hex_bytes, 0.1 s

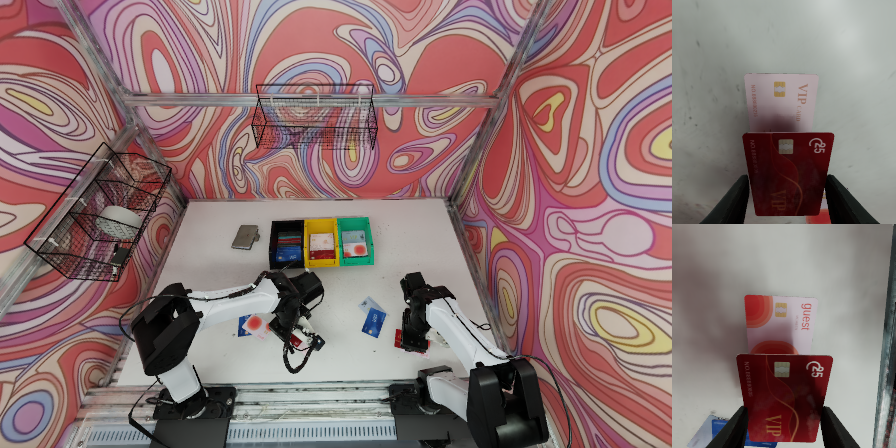R 212 856 274, -3 100 -2, -23 -3 -97, 53. L -127 860 303, -2 100 -1, -62 -2 -79, 53. Camera 908, 0 77 63, 100 0 0

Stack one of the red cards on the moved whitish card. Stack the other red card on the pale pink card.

80080080080080080073C8027F67F880A8067F6720
